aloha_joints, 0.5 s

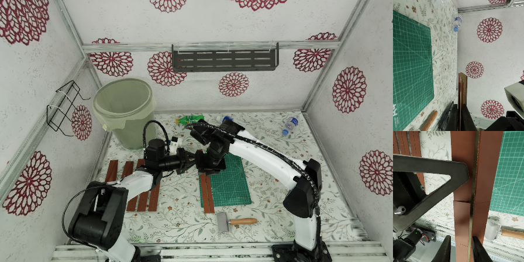R joints 46 115 114 -78 -12 48, 264 28 194, 0 28 -96, 1 -96 -28, 26. L joints -19 95 45 26 52 -67, 338 44 176, 26 -93 -24, 0 -25 97, 4. Camera -104 68 878, 64 -3 -77, -7 -100 -2
[-0.334, 1.660, 0.784, 0.460, 0.907, -1.171, 0.05, 0.810, 2.008, 1.994, -1.370, -0.217, 0.836, 0.28]

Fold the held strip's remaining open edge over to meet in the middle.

[-0.342, 1.660, 0.779, 0.466, 0.909, -1.176, 0.00, 0.811, 2.009, 2.001, -1.393, -0.202, 0.839, 0.27]
